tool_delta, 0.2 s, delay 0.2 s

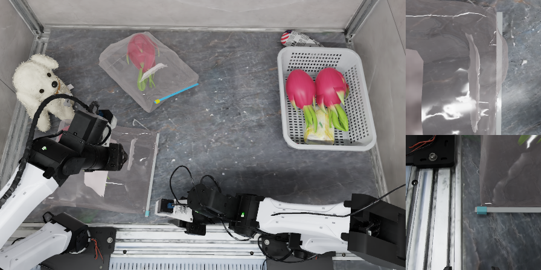R -70 825 110, -75 66 2, 6 3 100, 29. L -219 774 255, 25 92 29, 97 -23 -9, 35. Camera 909, 1 92 38, 100 -1 0

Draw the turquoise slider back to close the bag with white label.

R507506500496502499501 L509506475497505502501
